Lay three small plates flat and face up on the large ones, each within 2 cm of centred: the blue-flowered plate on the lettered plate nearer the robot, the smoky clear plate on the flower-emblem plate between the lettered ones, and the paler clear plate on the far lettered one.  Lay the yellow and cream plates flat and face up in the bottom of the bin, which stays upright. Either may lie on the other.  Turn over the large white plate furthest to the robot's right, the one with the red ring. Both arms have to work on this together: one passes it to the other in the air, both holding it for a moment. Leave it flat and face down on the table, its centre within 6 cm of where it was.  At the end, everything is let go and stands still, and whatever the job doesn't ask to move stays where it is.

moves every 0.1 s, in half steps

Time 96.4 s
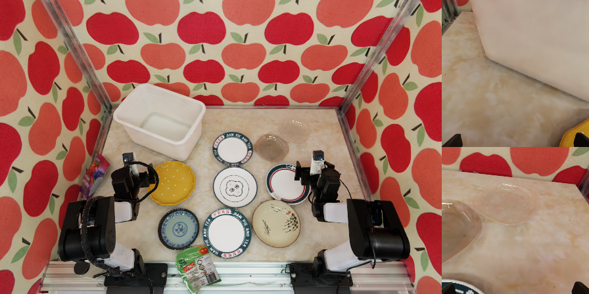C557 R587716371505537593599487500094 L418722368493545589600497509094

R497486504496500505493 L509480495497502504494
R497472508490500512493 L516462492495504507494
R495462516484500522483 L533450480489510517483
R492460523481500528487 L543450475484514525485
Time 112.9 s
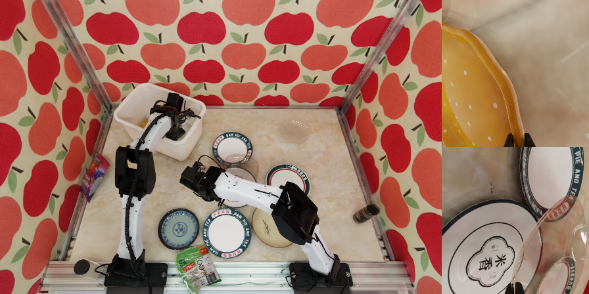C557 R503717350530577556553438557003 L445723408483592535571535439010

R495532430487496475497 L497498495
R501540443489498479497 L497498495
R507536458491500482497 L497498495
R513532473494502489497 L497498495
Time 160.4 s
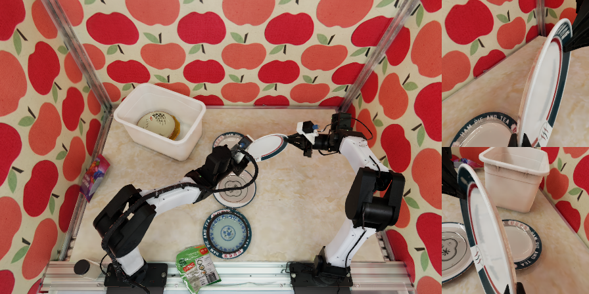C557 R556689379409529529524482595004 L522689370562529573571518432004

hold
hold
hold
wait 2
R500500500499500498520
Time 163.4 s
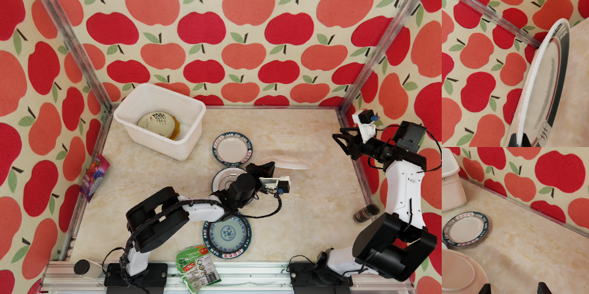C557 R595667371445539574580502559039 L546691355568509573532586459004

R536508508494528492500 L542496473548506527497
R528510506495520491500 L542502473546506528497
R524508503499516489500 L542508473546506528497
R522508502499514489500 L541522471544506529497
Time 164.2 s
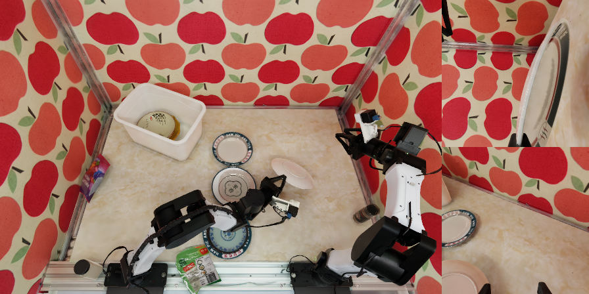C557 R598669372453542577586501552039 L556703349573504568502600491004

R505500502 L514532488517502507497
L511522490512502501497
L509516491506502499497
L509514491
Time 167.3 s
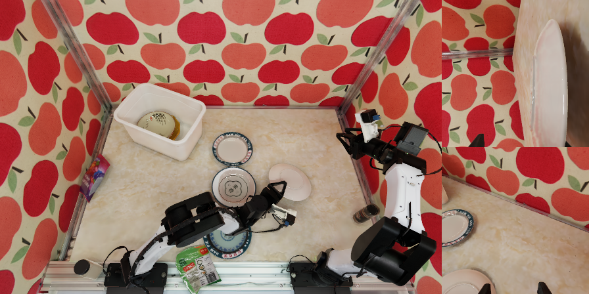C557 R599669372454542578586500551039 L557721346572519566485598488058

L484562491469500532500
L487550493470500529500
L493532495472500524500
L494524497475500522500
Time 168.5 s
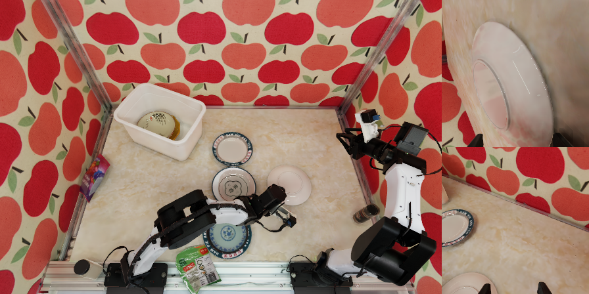C557 R599669372454543578586500551039 L556730343558561554454579460059

L438456456482498514500
L435440453485498515500
L435422455485498515500
L439414453487500514500
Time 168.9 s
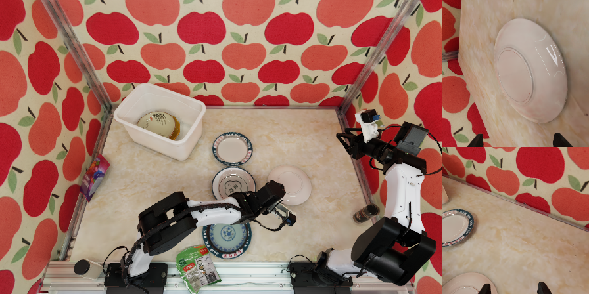C557 R599669372454543578586500551039 L551715340559561553455579459059

L441424457486498516500
L445434464487498518500
L456468471487498518500
L459496479489498517500
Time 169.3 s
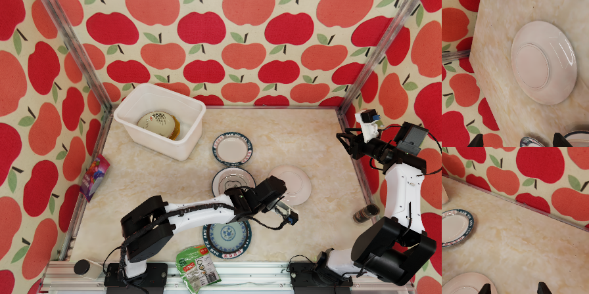C557 R599669372454543578586500551039 L549701337559562552455579458059

L462518479489498517500
L466522482488498515500
L468518483490498515500
L469514485490498512500
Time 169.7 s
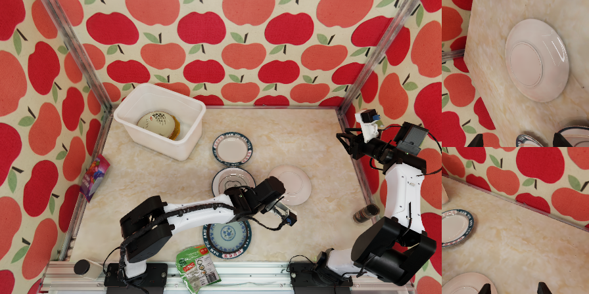C557 R599669372454543578586500551039 L547703336557564552453577457059

L475510486492498511500
L480506488495500507500
L485510492497500506500
L490512494
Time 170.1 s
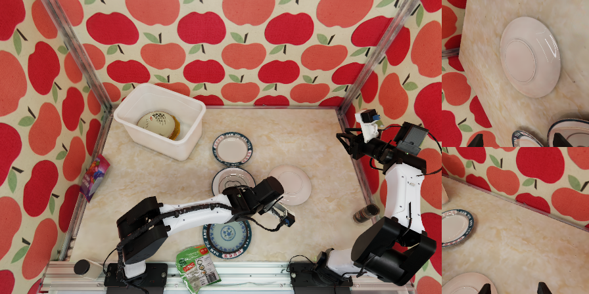C557 R599669372454543578586500551039 L545702335555567550451574455059

L494514497
L495512498
L497508499
hold
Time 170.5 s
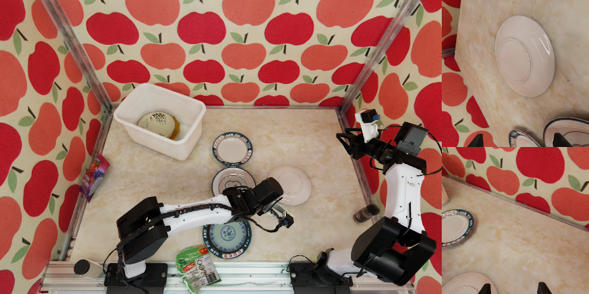C557 R599669372454543578586500551039 L544704334553568550449573454059

hold
hold
hold
hold
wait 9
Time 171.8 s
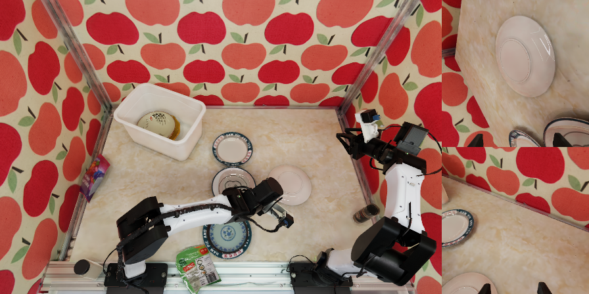C557 R599669372454543578586500551039 L544704334554568550450573454059

done
